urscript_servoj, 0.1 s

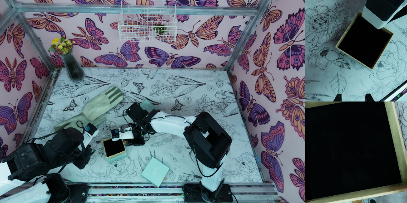R joints 48 108 67 -28 -26 -50, 214 47 56, -13 54 -83, 97 22 0, 27. L joints -49 41 43 -62 -8 -12, 139 176 168, 43 -30 -85, -58 -82 0, 26. Camera -93 -48 851, 56 -3 -83, -1 -100 3
servoj([0.8422, 1.8867, 1.1628, -0.4830, -0.4583, -0.8729]) # right
rq_move(183) # right
servoj([-0.8604, 0.7119, 0.7591, -1.0737, -0.1427, -0.2156]) # left
rq_move(186) # left

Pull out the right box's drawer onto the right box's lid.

servoj([0.7990, 1.8346, 1.1590, -0.5580, -0.4762, -0.9159]) # right
rq_move(182) # right
rq_move(183) # left
